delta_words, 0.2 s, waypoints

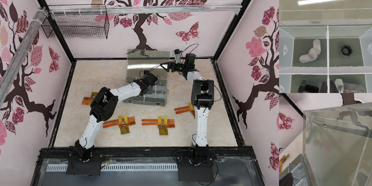R 159 865 774, -86 22 47, 50 57 65, 86. L 22 937 623, 5 81 59, 99 2 -11, 2. Camera 995, -2 85 53, 100 2 0

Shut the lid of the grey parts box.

R left 10 up 40 near 60 tipaway 21 ccw 10 tipright 9 L right 0 tipaway 1 close 2
